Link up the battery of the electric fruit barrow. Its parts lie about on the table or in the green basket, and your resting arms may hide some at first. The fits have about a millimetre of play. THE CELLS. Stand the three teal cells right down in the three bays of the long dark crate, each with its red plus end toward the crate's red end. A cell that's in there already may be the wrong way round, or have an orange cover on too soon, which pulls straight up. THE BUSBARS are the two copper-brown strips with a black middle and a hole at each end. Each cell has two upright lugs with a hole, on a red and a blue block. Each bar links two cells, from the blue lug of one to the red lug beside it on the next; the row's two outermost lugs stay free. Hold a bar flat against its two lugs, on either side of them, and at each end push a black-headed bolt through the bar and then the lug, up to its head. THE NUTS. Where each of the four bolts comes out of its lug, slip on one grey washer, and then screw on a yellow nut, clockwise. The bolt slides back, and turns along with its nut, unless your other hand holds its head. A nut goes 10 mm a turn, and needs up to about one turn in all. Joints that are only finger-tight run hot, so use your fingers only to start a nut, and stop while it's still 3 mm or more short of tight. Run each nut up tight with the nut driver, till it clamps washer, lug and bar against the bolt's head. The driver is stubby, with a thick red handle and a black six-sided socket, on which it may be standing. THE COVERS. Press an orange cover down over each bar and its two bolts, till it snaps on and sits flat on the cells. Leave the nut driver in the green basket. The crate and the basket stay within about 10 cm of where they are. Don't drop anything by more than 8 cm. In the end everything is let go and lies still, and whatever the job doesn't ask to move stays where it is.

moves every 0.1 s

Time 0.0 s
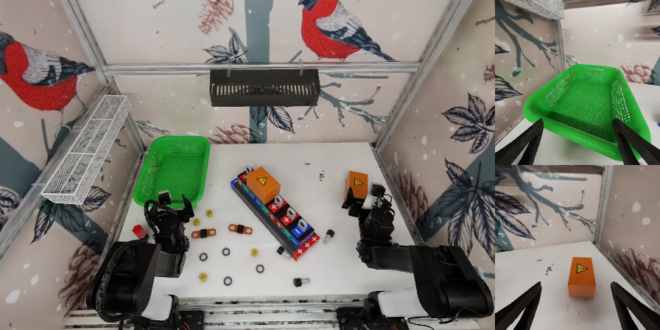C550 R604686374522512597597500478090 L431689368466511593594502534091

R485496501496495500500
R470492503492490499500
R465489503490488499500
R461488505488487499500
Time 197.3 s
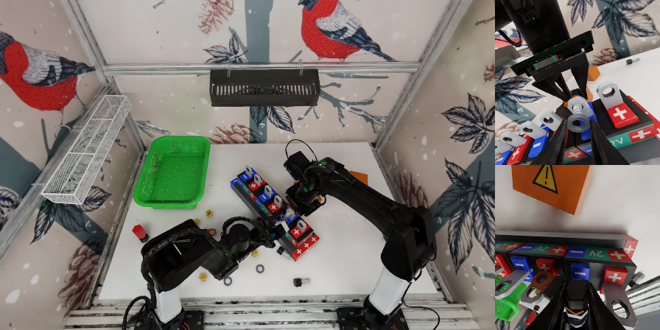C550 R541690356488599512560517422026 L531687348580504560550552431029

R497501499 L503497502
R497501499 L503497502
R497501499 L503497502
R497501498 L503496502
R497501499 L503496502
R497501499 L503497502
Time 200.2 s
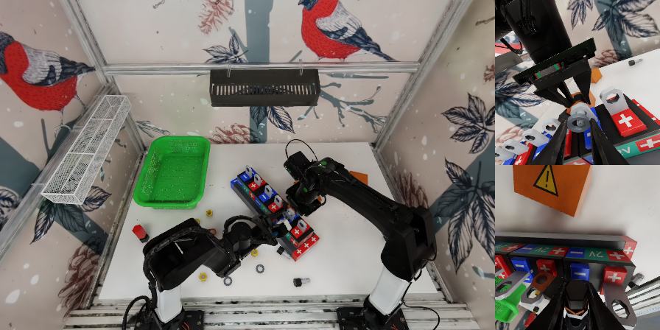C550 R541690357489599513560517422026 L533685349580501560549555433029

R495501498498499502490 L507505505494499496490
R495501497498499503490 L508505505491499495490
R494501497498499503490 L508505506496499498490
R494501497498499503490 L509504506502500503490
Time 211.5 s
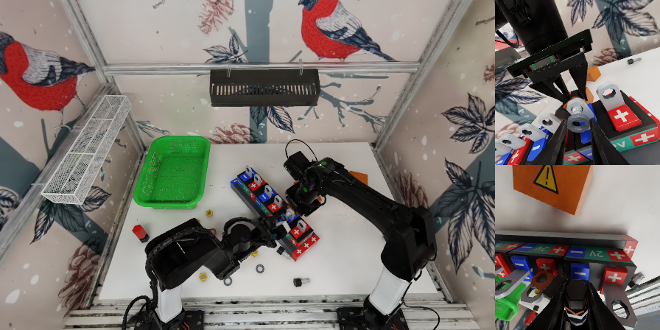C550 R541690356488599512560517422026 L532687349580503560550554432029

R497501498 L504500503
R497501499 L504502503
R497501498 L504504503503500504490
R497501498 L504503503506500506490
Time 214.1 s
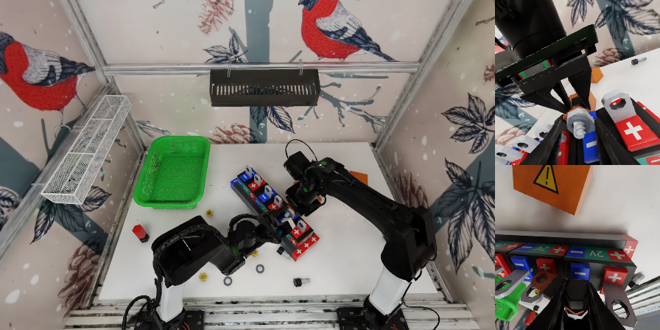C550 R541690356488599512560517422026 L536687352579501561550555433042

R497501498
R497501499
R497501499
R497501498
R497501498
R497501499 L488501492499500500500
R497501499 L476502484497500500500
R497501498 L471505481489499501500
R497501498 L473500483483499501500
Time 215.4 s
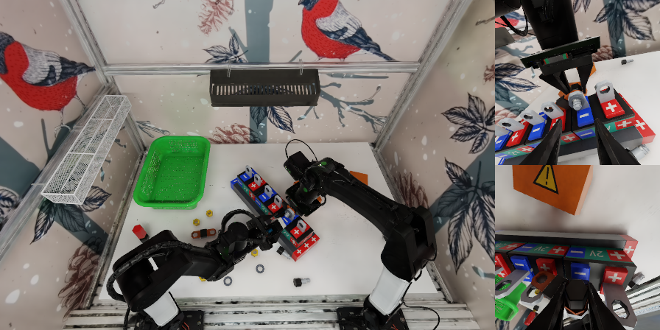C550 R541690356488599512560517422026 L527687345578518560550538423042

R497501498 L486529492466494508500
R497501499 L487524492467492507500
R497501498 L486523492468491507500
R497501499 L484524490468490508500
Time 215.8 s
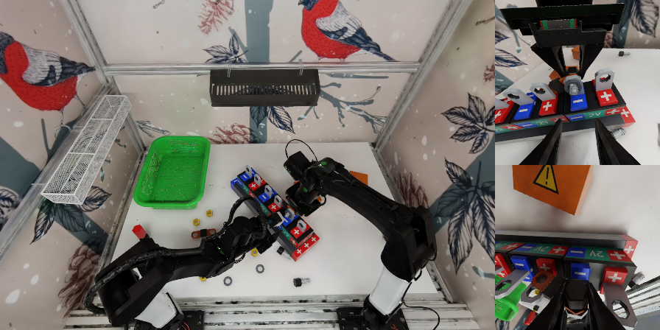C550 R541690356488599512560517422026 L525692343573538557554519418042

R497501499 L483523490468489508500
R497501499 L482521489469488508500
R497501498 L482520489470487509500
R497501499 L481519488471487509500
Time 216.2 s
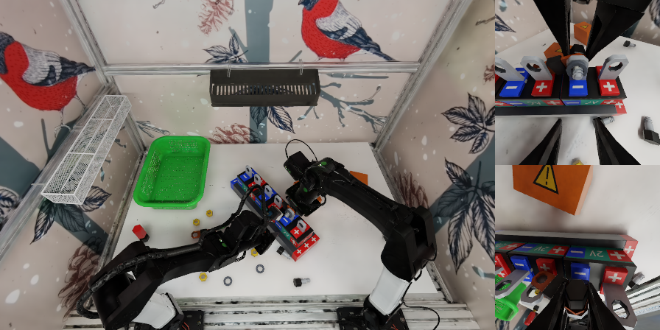C550 R541690356488599512560517422026 L523696342565557551561501421042

R497501499 L481518488471486509500
R497501499 L480519487472485510500
R497501498 L480520486472484510500
R497501498 L479522485472483512500
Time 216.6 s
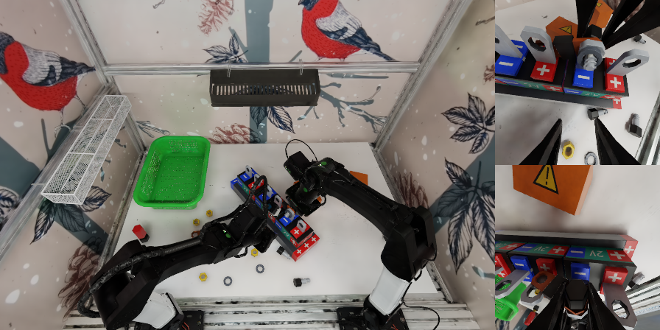C550 R541690356488599512560517422026 L520698341556571543571487430042

R497501499 L478525484472483513500
R497501499 L478523484473482514500
R497501499 L477522483474482514500
R497501499 L477521483475481515500
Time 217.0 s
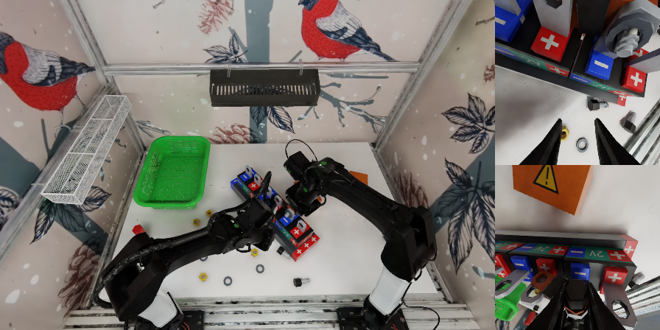C550 R541690356488599512560517422026 L518701339544583534580480443042

R497501498 L476520482476481515500
R497501499 L476519482477480516500
R497501499 L475518481478480517500
R497501498 L475517481478479518500
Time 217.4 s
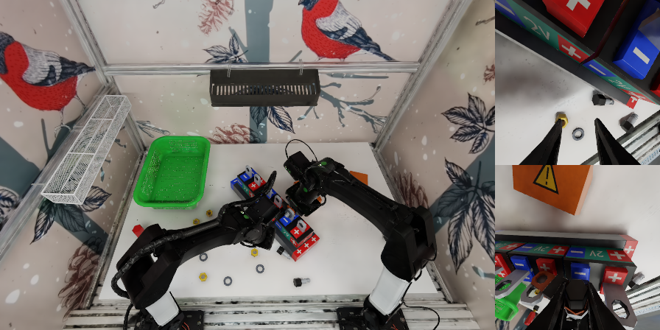C550 R541690356488599512560517422026 L515706337529593522591480464042

R497501498 L474516481480480518500
R497501499 L474514481482481517500
R497501499 L475512482485484516500
R497501499 L476510483486485515500
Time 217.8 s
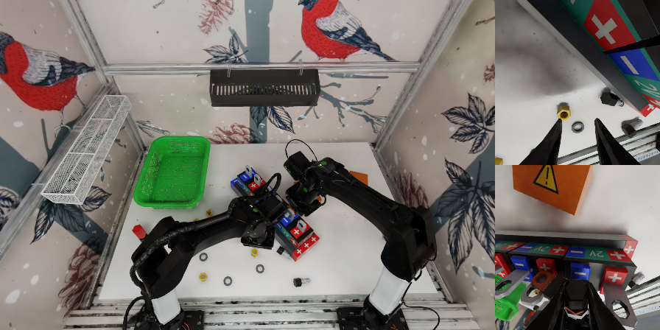C550 R541690356488599512560517422026 L513709335516598512597486481042

R497501499 L477509484487486515500
R497501498 L477508483487486516500
R497501499 L478507484489488515500
R497501499 L479505485491491512500
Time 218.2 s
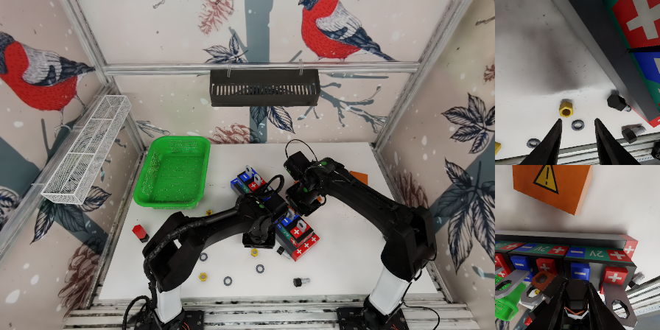C550 R541690356488599512560517422026 L511711334508600505599493493042

R497501499 L480502486494495510500
R497501498 L482501488495496508500
R497501499 L484500490496497508500
R497501499 L485500490496498507500
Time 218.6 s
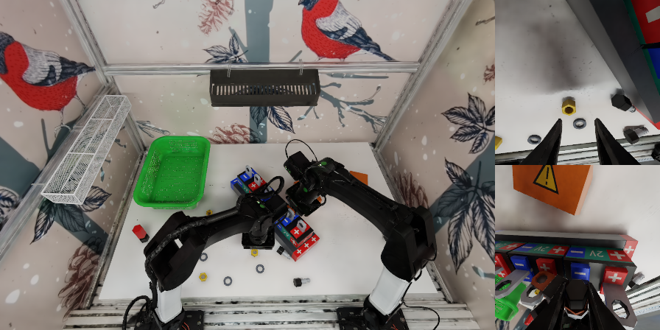C550 R541690356488599512560517422026 L510711333506600503600495495042

R497501498 L485500491496498507500
R497501499 L487501492497499506500
R497501499 L490500493498499505500
R497501498 L494500496498499503500
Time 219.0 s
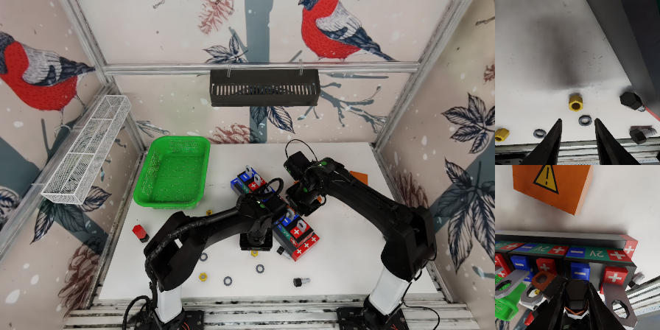C550 R541690356488599512560517422026 L507711331501600501600499497042

R497501499 L497500497
R497501499
R497501499
R497501499
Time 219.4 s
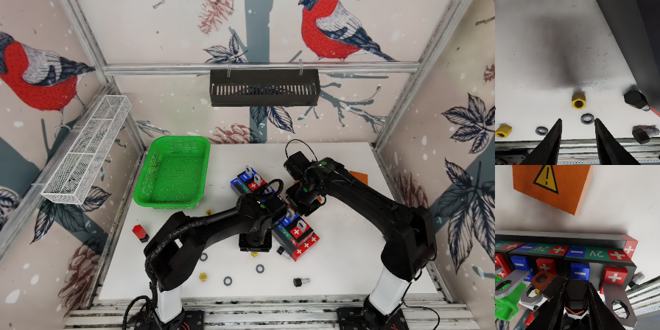C550 R541690356488599512560517422026 L507711330499600500600501497042

R497501499
R497501499 L501509503
R497501499 L501516505501499499500
R497501498 L502520506
R497501498 L500522504
R497501499 L499521502
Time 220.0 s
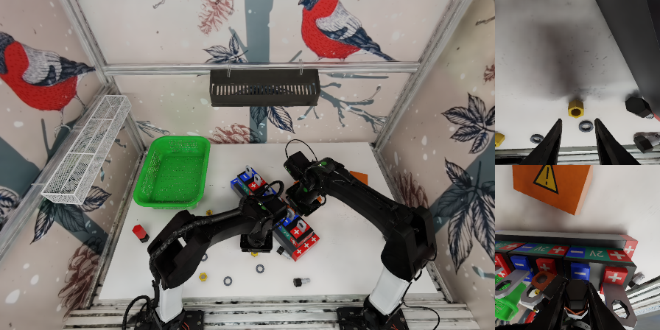C550 R541690356488599512560517422026 L508715331500600500600500497042

R497501499 L499518502
R497501499 L499514502
R497501498 L499513502
R497501498 L497514500
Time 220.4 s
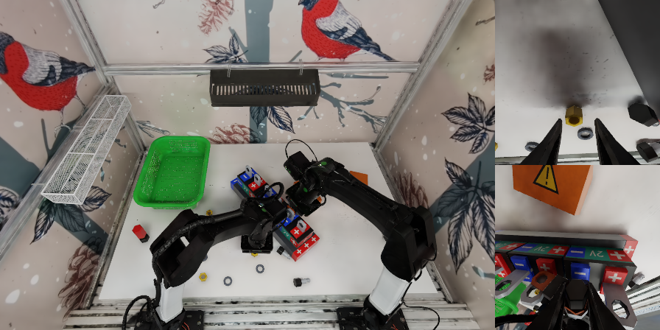C550 R541690356488599512560517422026 L508718331501600501600499497042

R497501499 L496515500
R497501499 L496516500
R497501499 L497513500
R497501498 L497510500
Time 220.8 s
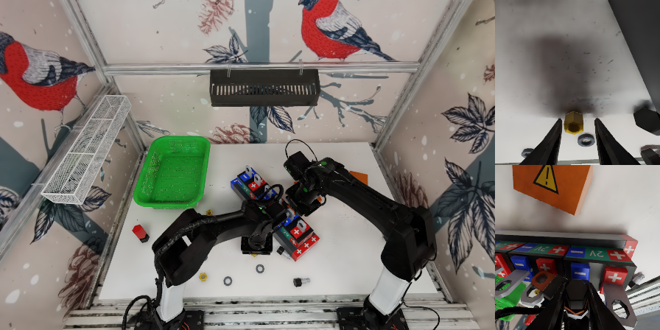C550 R541690356488599512560517422026 L508720331501600501600499497042

R497501499 L496508500
R497501499 L496507500
R497501499 L495507499
R497501499 L496505499
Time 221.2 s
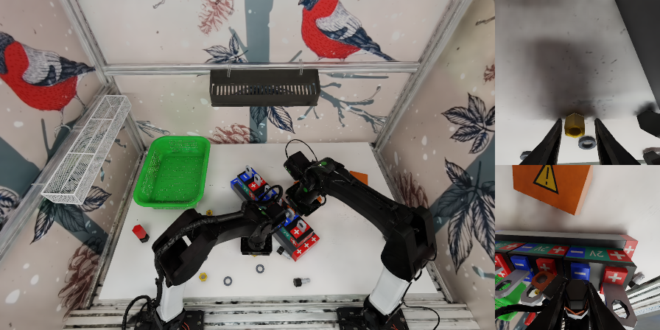C550 R541690356488599512560517422026 L508722331500600501600500497042

R497501499 L497503501
R497501499
R497501498
R497501499
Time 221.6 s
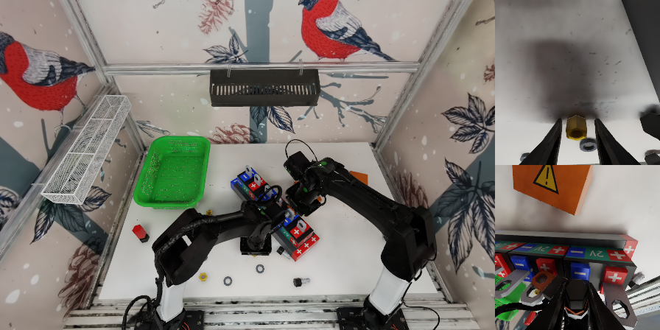C550 R541690356488599512560517422026 L507722331500600501600500497042

R497501498
R497501498 L500501500500500500460
R497501499 L500501500500500500460
R497501499 L500500499500501500478
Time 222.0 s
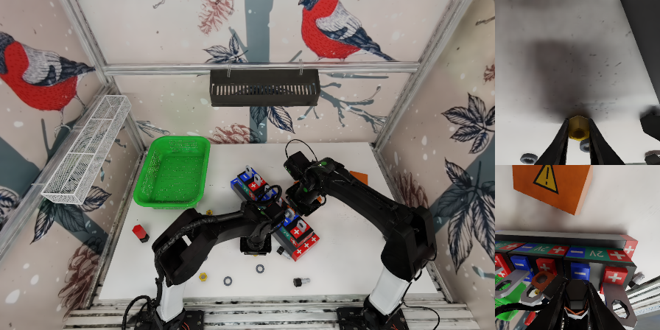C550 R541690356488599512560517422026 L507722332500600501600500498024

R497501499 L500499499500501500478
R497501499 L500500498500501500478
R497501499
R497501499
R497501499
R497501499
R497501498
R497501498
R497501499
R497501499
R497501498 L500486499501499498490
R497501499 L501471499502497497490
R497502499 L504466501505492491490
R497501499 L509462503509488485490
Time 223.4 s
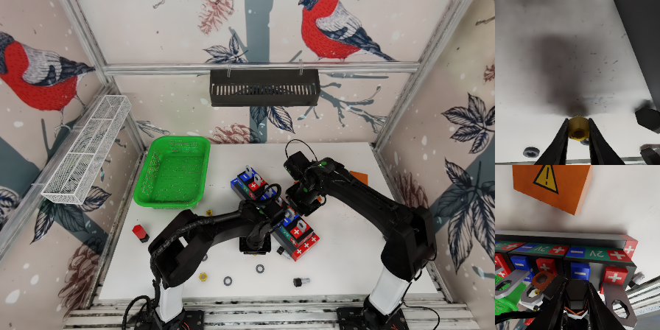C550 R541690356488599512560517422026 L507718331503600503600497500024

R497501499 L512466506511484480490
R497501499 L514472507512483478490
R497501499 L517476510511482476490
R497501499 L521476512512482474490
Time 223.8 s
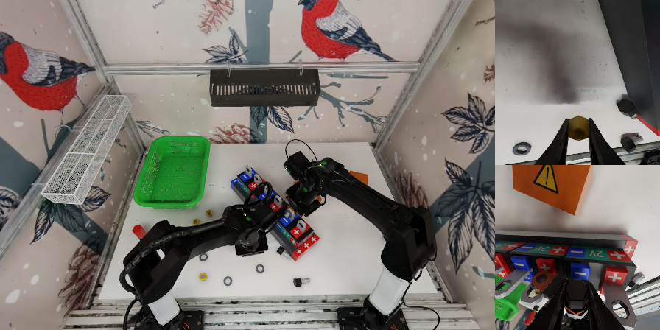C550 R541690356488599512560517422026 L507714331516598514597482514024

R497501498 L523473514512483472490
R497501498 L524471515512483471490
R497501499 L525469515511484470490
R497501499 L526468515510484469490
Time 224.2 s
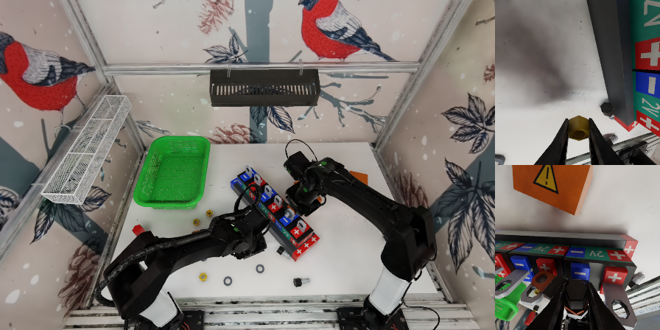C550 R541690356488599512560517422026 L509711333532591527588461527024

R497501499 L526467515510485468490
R497501498 L526465515510486467490
R497501499 L526463515509487466490
R497502499 L526461515509488465490
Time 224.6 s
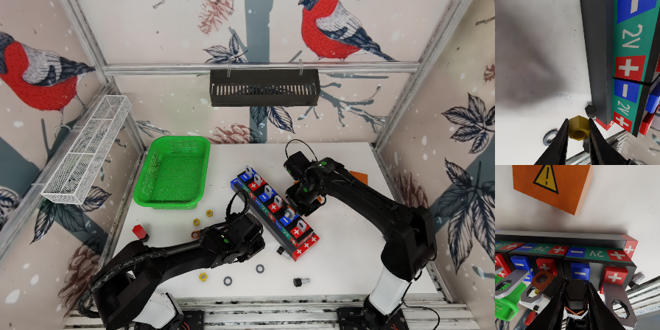C550 R541690356488599512560517422026 L511709335546580539573441535024

R497501499 L526459515509489464490
R497501498 L526458515509490463490
R497501499 L526456515509491462490
R497501499 L525453515509492461490
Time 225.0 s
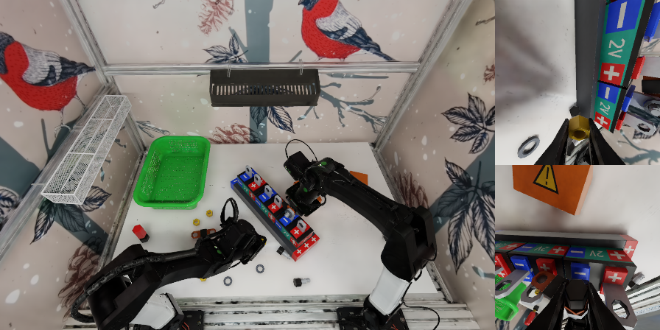C550 R541690356488599512560517422026 L514707336559565548551424540024

R497501499 L525451515509493461490
R497501499 L524450514508494461490
R497501499 L524452513508495461490
R497501499 L522454512507496461490
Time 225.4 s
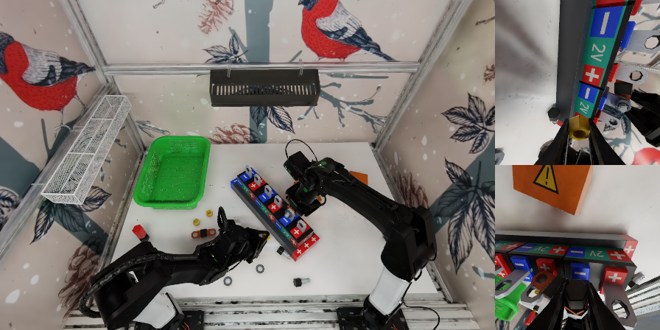C550 R541690356488599512560517422026 L517703339569545557525412540024

R497501499 L521453511507497460490
R497501499 L520449510508498459490
R497501499 L519446509509500459490
R497501499 L517444508510501460490
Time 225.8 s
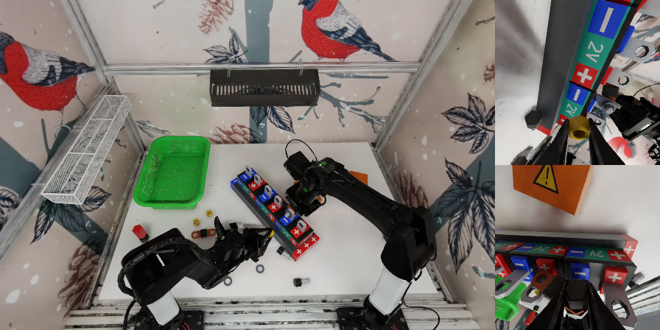C550 R541690356488599512560517422026 L521701342575525561498408540024

R497501499 L517447507510502467490
R497501499 L517450506509503474490
R497501499 L517455505509503481490
R497501499 L518460506508503485490
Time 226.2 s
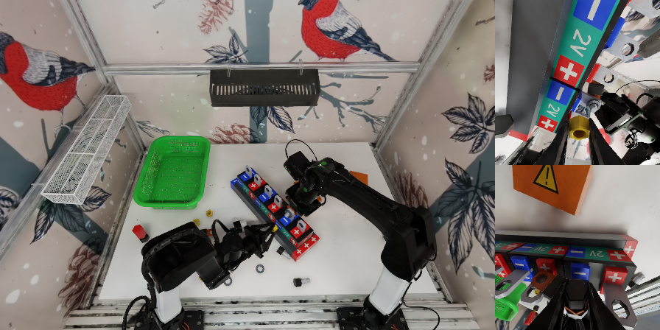C550 R541690356488599512560517422026 L524695344577510563482409537024

R497501499 L516468504507503488490
R497501499 L514474504506503490490
R497501498 L514476505506503491490
R497501499 L515475505506503492490
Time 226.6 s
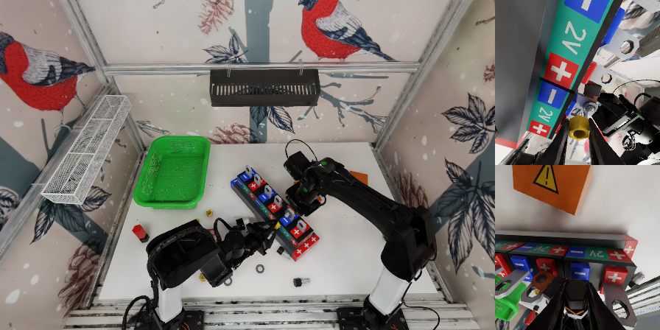C550 R541690356488599512560517422026 L526694346577507563480409536024

R497501499 L513475503506503492490
R497501499 L510476501505503492490
R497501499 L508479499505503493490
R497501499 L508479499505503493490
R497501499 L508479499505503493490
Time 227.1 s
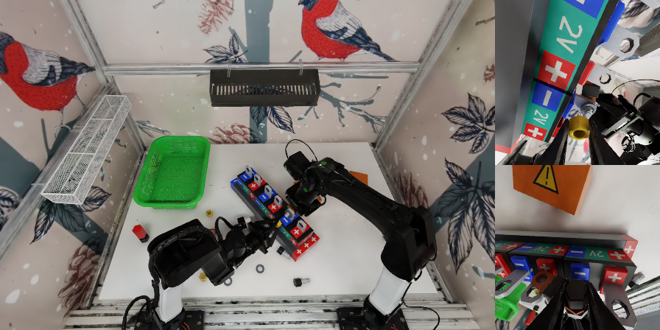C550 R541690356488599512560517422026 L527693347577506563479409535024

R497501499 L508479499505503493490
R497501499 L507480499504503493490
R497501499 L506486498503503495490
R497501499 L504492498501502497490
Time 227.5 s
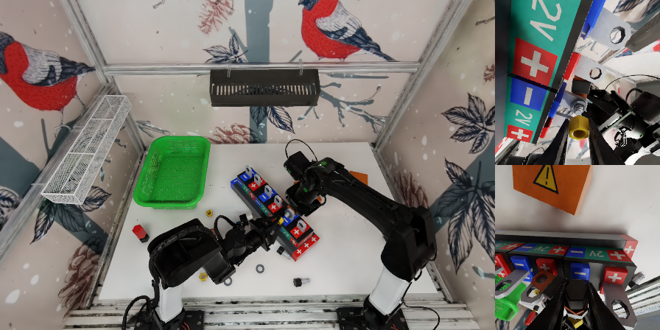C550 R541690356488599512560517422026 L528688347578499562474409532024

R497501499 L503497498
R497501499 L502500499
R497501499
R497501499
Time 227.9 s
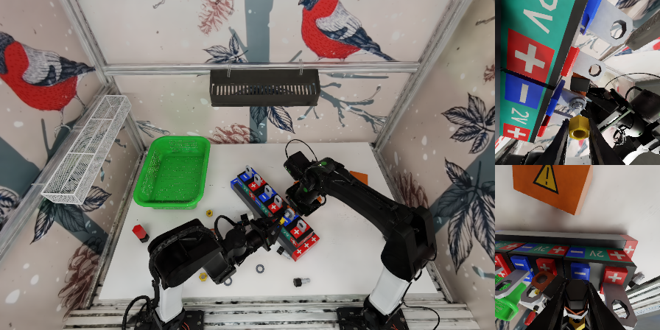C550 R541690356488599512560517422026 L529687347579498561473409532024

R497501498
R497501499 L501502503500500501490
R497501499 L502503505
R497501499 L502504506
R497501499 L503506506500500502490
R497501499 L503506506
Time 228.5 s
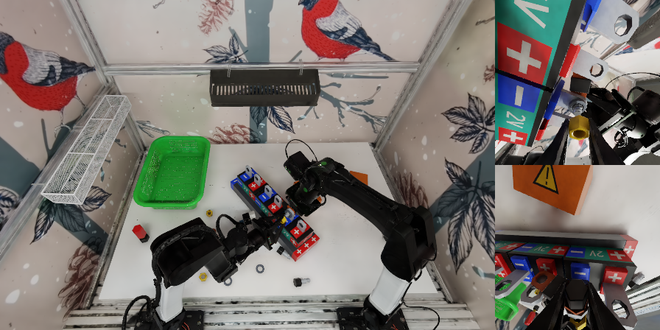C550 R541690356488599512560517422026 L531687348580498560473409532024

R497501499 L503505506
R497501499 L501505504
R497501499 L499505503
R497501499 L498506502
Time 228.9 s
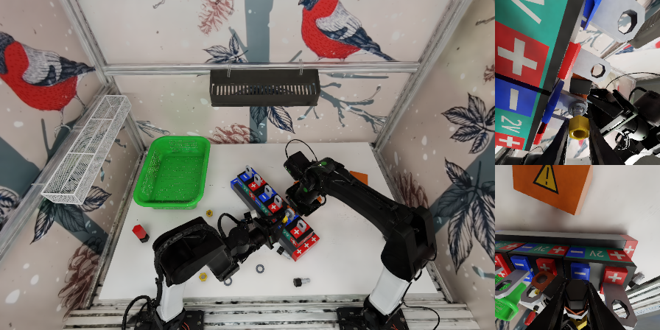C550 R541690356488599512560517422026 L532687348580497560473409532024

R497501499 L498505502
R497501499 L498505502
R497501499 L498505502
R497501499 L498505502
R497501499 L498504502
R497501499 L499503501
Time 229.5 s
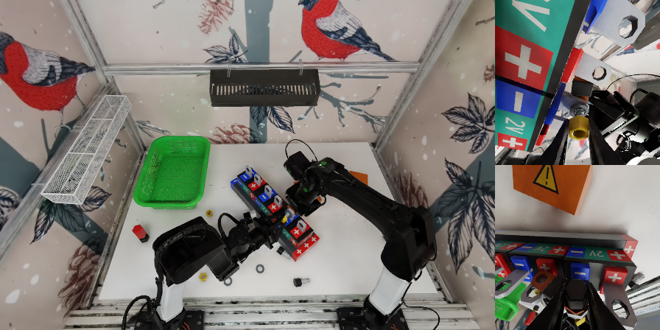C550 R541690356488599512560517422026 L531688349580499561474409532024

R497501499
R497501499
R497501499
R497501499
R497501499 L501500501503501503490
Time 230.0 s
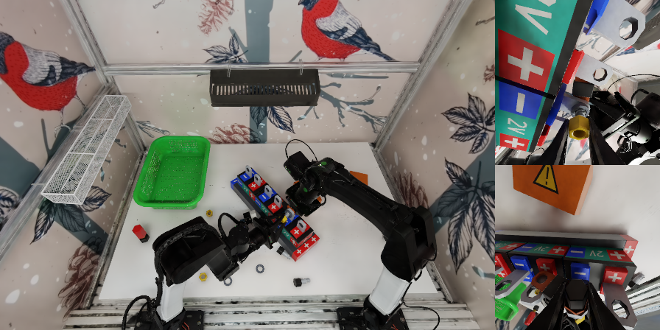C550 R541690356488599512560517422026 L531689349580499561475408532024

R497501498 L504500503506500505490
R497501499 L507499505509500507490
R497502499 L510497506511500507490
R497501499 L510498506512500508490
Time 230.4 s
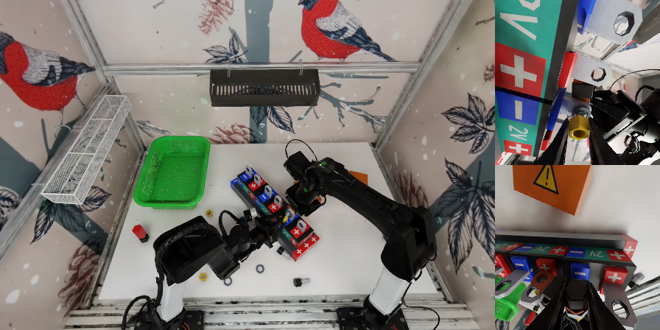C550 R541690356489599513560517422026 L532689350580500560481405525024

R496501498 L510497506512500508490
R495501498498499502490 L508497505521499514490
R494501497498499503490 L506496503530499521490
R493501497497499503490 L505496503537499527490
